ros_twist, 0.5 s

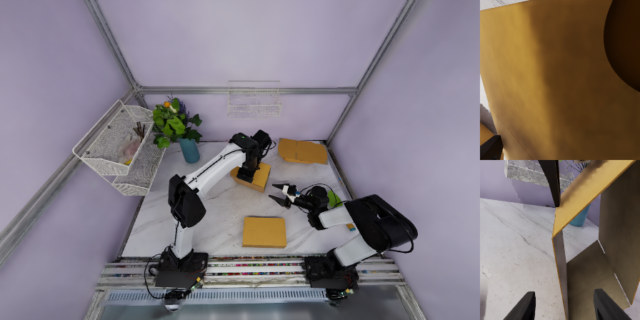R 276 -75 139, 37 93 -7, 89 -33 30, 46. L 339 33 204, 28 -10 -95, 88 -36 30, 84. Camera -81 70 798, 63 2 -78, 4 -100 1

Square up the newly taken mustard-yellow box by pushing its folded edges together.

right_twist: {linear: {x: -0.011, y: 0.005, z: -0.025}, angular: {x: -0.03, y: -0.09, z: 0.00}}
right_gripper: {position: 0.045}
left_twist: {linear: {x: -0.001, y: 0.000, z: -0.002}, angular: {x: 0.00, y: 0.00, z: 0.00}}
left_gripper: {position: 0.084}
